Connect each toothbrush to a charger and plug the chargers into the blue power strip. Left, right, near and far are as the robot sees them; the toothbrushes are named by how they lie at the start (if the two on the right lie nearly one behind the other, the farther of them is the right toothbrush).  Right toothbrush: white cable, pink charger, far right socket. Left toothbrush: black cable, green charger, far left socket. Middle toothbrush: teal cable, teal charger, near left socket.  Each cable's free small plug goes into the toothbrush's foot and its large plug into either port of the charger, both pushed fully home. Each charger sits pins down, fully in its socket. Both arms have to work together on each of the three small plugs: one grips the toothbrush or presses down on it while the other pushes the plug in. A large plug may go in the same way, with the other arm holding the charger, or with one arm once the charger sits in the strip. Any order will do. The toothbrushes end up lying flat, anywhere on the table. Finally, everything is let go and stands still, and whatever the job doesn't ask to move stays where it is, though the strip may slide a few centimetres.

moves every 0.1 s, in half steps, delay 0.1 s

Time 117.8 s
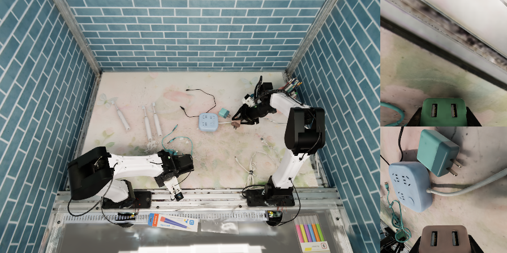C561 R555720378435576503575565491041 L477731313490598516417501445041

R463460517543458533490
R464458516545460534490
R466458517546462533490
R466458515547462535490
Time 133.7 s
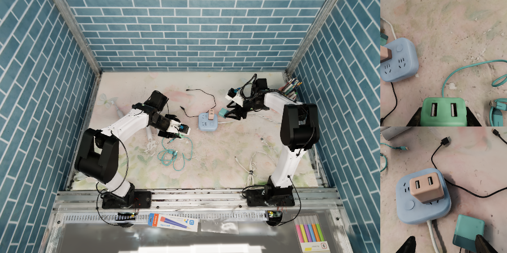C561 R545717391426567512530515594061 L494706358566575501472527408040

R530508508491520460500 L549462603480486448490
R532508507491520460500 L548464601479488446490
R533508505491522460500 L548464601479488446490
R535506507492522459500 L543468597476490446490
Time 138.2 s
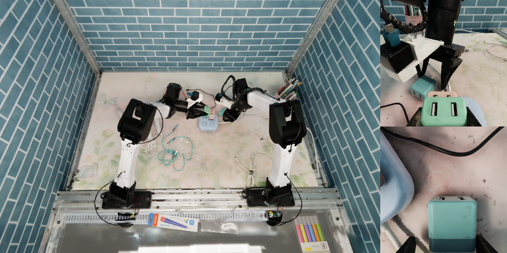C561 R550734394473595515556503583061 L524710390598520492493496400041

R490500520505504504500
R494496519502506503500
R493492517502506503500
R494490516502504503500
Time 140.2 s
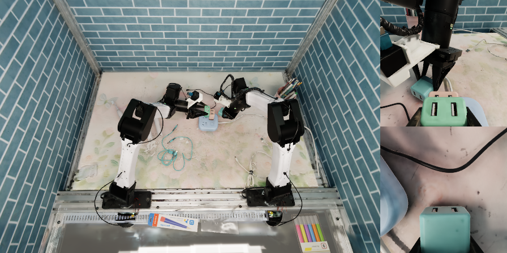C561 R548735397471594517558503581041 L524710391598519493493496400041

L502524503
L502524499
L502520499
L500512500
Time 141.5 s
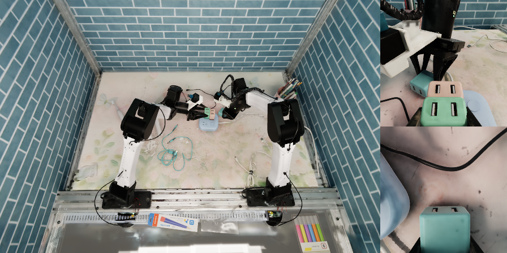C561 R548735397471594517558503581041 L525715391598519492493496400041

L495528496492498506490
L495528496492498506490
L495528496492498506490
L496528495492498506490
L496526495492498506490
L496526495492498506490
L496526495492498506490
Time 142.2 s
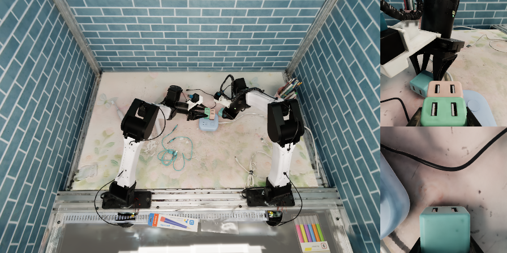C561 R548735397471594517558503581041 L525715391598519492492497400041

L496526495492498506490
L496524495492498506490
L496524495492498506490
L496524495492498506490
L496524498492498506490
L496524498492498506490
L496524498492496506490
L496528498490496507490
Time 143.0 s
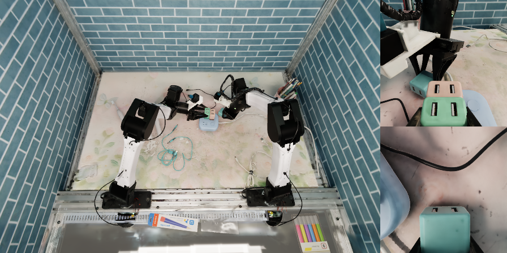C561 R548735397471594517558503581041 L525715391598519491492497400041

L496530498490496507490
L491560494481492514490
L486590491474488521490
L483602487469486525490
L476630480459482532490
L469658473452478539490
L470656472452478539490
L470654472452480539490
L471650477454480538490
L471652474454480538490
L470654472452480539490
L470652472454478538490
L471644474455480537490
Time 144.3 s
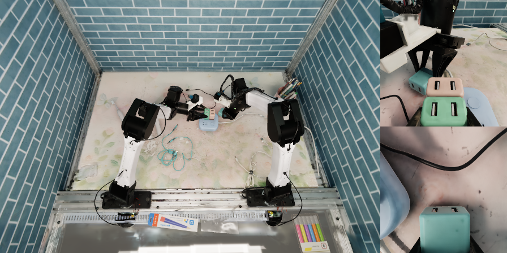C561 R548735397471594517558503581041 L525717391598520491492496400041

L472642475455480537490
L472642475455480537490
L471644474455480537490
L471644474455480537490
L471644474455480537490
L472642475455480537490
L500500500500500500490
hold
L499506498
L499508498
L499508498497498502514
L499508498497498502511
L499508498497498502510
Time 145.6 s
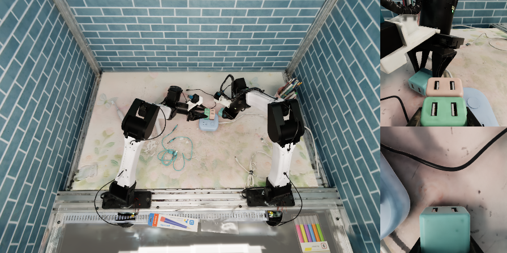C561 R548735397471594517558503581041 L524718391598520491492495400046

L500488497
L504468502508504494500
L503468500506504495500
L503468500506504495500
L503470500506504495500
R500480500 L485464506506502495500
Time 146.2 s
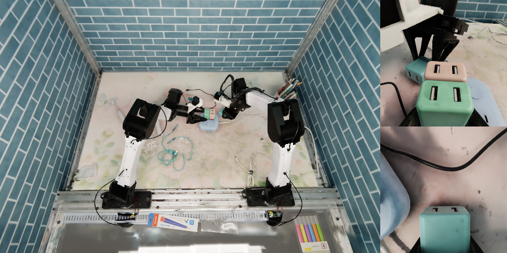C561 R548735397471594517558503581041 L524722391597523492494491401051

R500462500 L467458509506502495500
R496444498504500502490 L453446509506502495500
R493432500509498506490 L441438510506502495500
R482416496515496511490 L444436508505500496500
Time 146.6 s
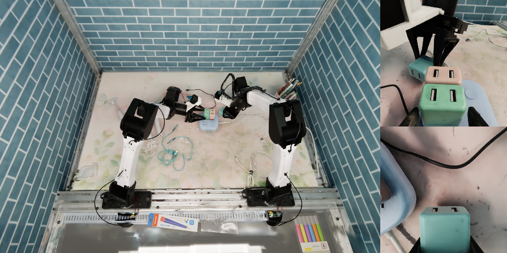C561 R549731396471594517558503581041 L521718391597522491493492401051

R473408487519494516490 L455438503
R468410476516492516490 L471452494499502498500
R462418471516492516490 L480464490496500501500
R461426474513492515490 L481474491492498503500
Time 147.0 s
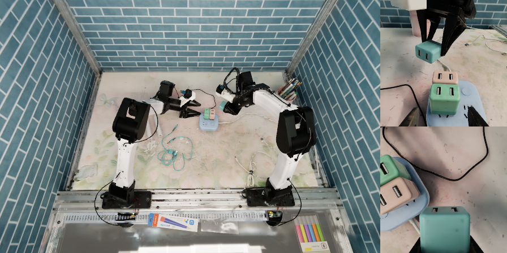C561 R546715395465590527556497583041 L515710392597523492494492400051

R462430471512494513490 L479476488487496507500
R461428474512496513490 L477480485484492509500
R462426471512496513490 L476482483482490513500
R461426469512496513490 L473484480479486515500
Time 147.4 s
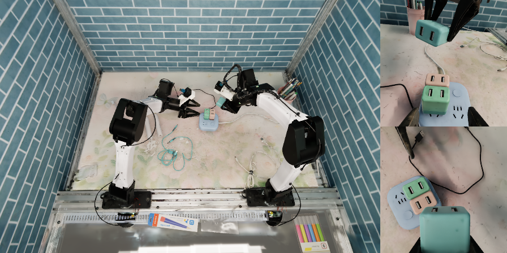C561 R540701391458584534552493585041 L514707389596525491495486401051

R461430466512498513490 L469482478477484516500
R465442471509498513490 L469486478477484516500
R461446469512498513490 L466482473476480518495
R455446468516498516490 L463482470471478518495
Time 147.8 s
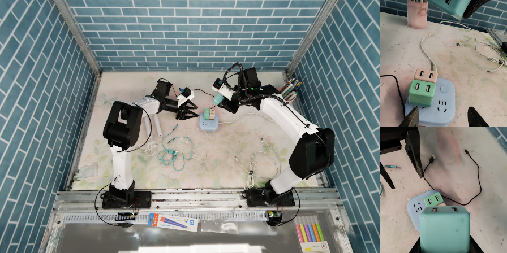C561 R534689385451578539550489586041 L511704384595531493501476403050

R465464478512500513490 L469488478476482515500
R462466485518500514490 L470484479476480515500
R460472489522502516490 L467486475473478517500
R452488481524500517490 L462484461468476521500
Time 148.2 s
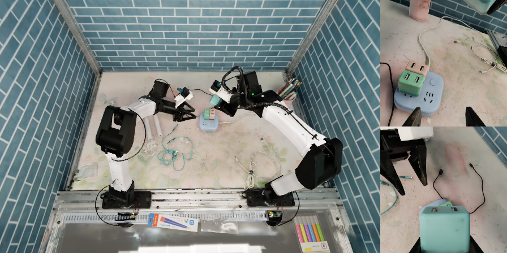C561 R529683379446573542548486586041 L508700378593537496510466407047

R445492478530500518490 L465476459468474521500
R445504485534502520490 L462478458468472521500
R447514491536506523490 L461484456466472522500
R446524497538506525490 L464488457465472523500
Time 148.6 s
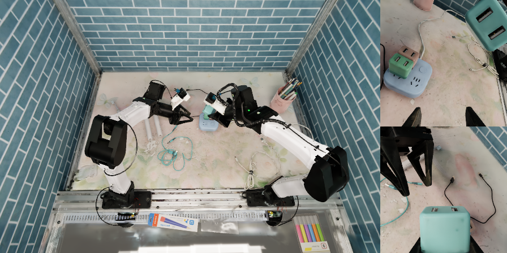C561 R521687370440566545545481587041 L503695371589545500523455414047

R444522498539508526490 L464488457465470523500
R456496514535508524490 L473496470473476517500
R457490516536508526490 L474500474473476514500
R458490518537510528490 L479504481473476514500
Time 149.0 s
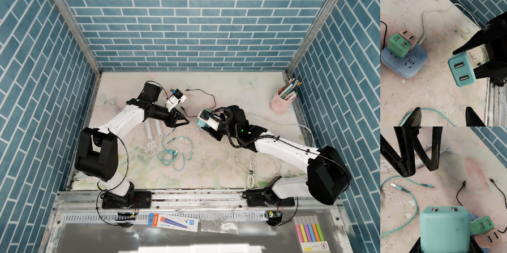C561 R515697364435557550544475586041 L498691365585553504537447424047

R464506511531508522490 L482506481478478514500
R467514509527508520490 L488504487484482512500
R473502517527508520490 L493506493487486509500
R476498518525508521490 L496508498489488508500
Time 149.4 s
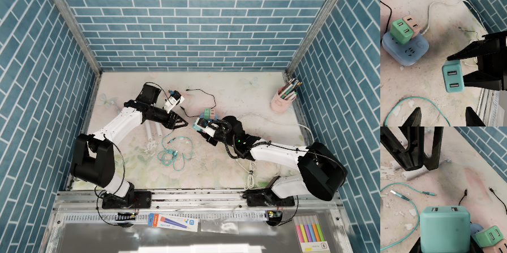C561 R510702362431547555545468583041 L496691361582557506546442433047

R479494515524508520490 L497508500490488507500
R483488517520508518490 L497504502494490505500
R487482517516508516490 L501506504497492502500
R488482518515508514490 L505508504
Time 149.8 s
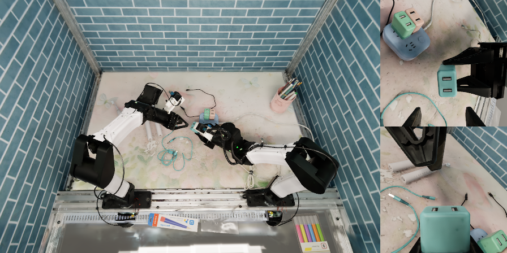C561 R508705362430540559547465581041 L496692361580560506550440437047

R491490514513506511490 L511512505
R490500510510506510490 L513510511
R491502509509506509490 L513510515
R493498510507506507490 L509508516
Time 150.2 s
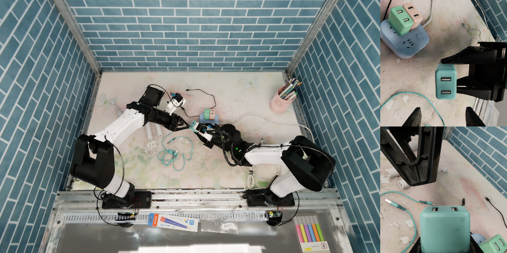C561 R507704362429536560549463579041 L497693359580560505550439439047

R494494512507506507490 L505510514
R497492512506506505490 L502508513
R495496511506506505490 L502508513
R497500510505506504490 L501508512
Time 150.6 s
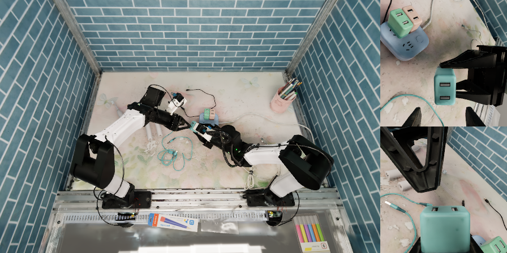C561 R507704362428534561550463578041 L498693360580560506550439438047

R499500508502504503490 L501508512
R500496507 L500508510
R501494504 L500508507
R500496503 L499508506
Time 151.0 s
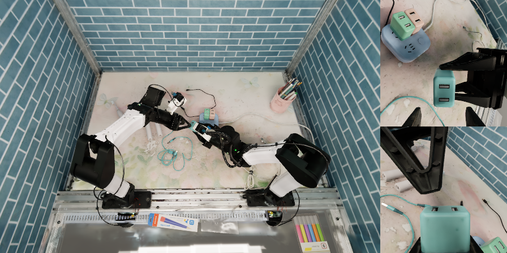C561 R507704363429532563551462577041 L498694361580560508551440438047

L500506503
hold
hold
hold
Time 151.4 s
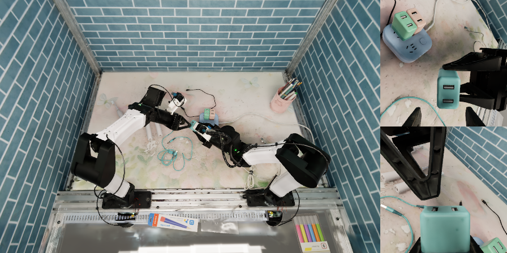C561 R507704363429531563552462577041 L499694361579560508552440439047

L506498501502500499500
L514498502505500496500
L525502504506500495500
L529502506507500493500
L526500509507500493500
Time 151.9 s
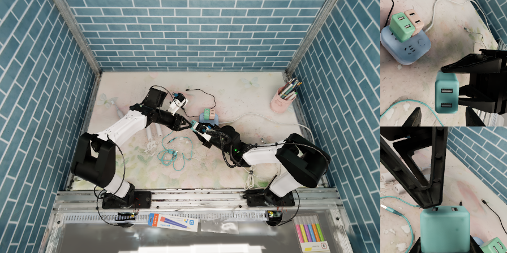C561 R507704363429531563552462577041 L501695361580559508551440438047

L523500511506500495500
L520502510
L519504506
L517506507
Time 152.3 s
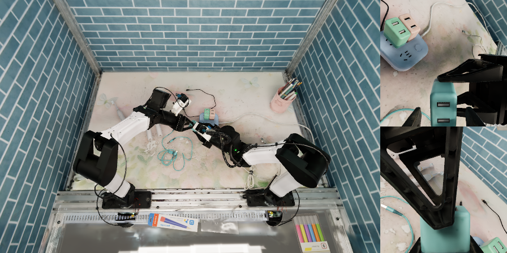C561 R507704363429532563552462577041 L504696362581558509549441436047

L516506506
L514504505
L508502504
L504498502
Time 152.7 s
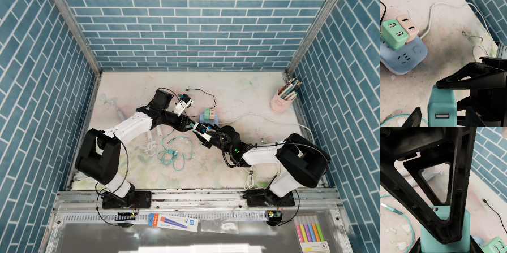C561 R507704363429532563552462577041 L506697362581557509549441436047

hold
hold
L501498502500500500460
L501498502500500500460
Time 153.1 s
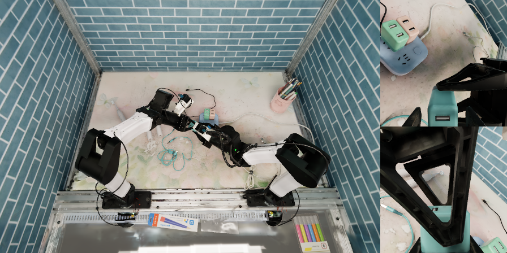C561 R507704363429532563552462577041 L506697363581557510550441436036

L503498500500500500474
L502498499500500497474
L503498498500500497474
L502498499
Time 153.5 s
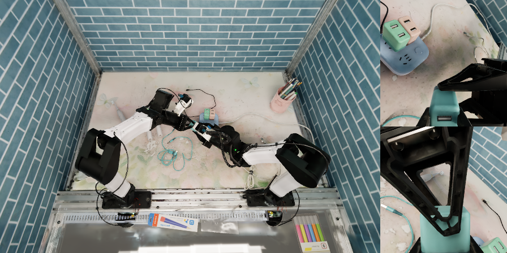C561 R507704363429532563552462577041 L506698363581558510550441436026

L502496499
L502496499
L502496499
L502496499
L502496499
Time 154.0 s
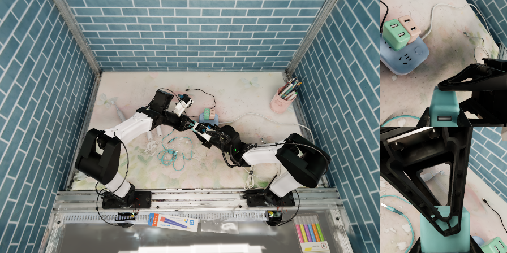C561 R507704363429532563551462577041 L506698363581557511550441437026

L502494499
L502494499
L502494499
L502494499
L502494499
L502496499
L502496499
R500498500503500500516 L502496499
R500498500503500500516 L502496499
R500498500501500502515 L502496499
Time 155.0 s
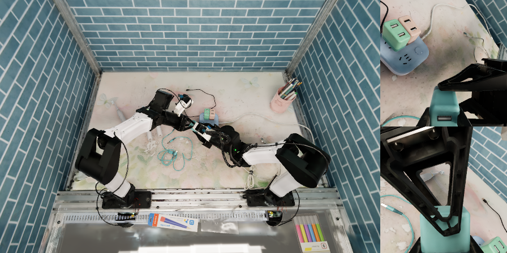C561 R506704363429532563552462577048 L506698363581557510550441436026

R502506499
R502512499 L495500504
R502512499 L494500502
R503512498 L496500501
R503510498
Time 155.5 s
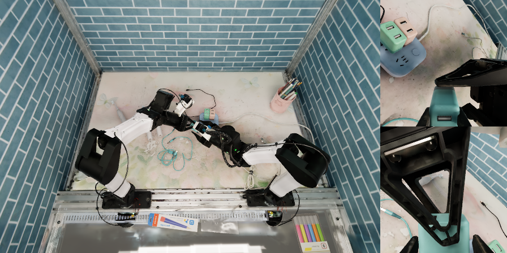C561 R506702364429530564552462576055 L507697362582556510549441435026

R524500478
R544492458
R544490461
R540490484496502498500
